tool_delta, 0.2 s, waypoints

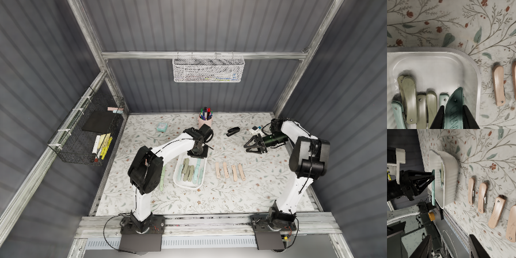R 286 717 460, -86 51 -6, 51 86 -3, 39. L 31 777 450, 14 97 20, 98 -10 -20, 18. Camera 880, 0 77 64, 100 0 0

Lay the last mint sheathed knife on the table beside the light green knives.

R500500500500500500501 L501488494501500499482
